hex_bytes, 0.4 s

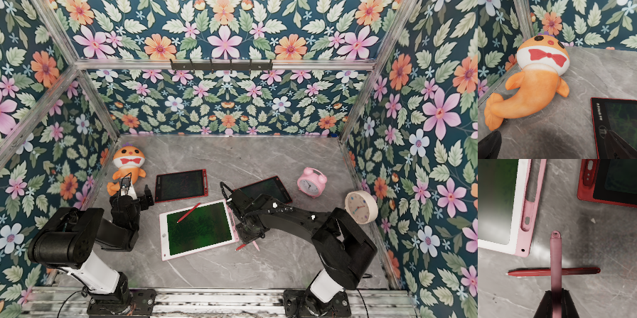R 36 840 336, -6 99 11, 87 0 49, 8. L -412 803 498, -28 28 92, 96 7 27, 93. Camera 898, 0 78 63, 100 0 0

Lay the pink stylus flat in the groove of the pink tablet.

BCE6179497B48199CDFBA800800800800800800000
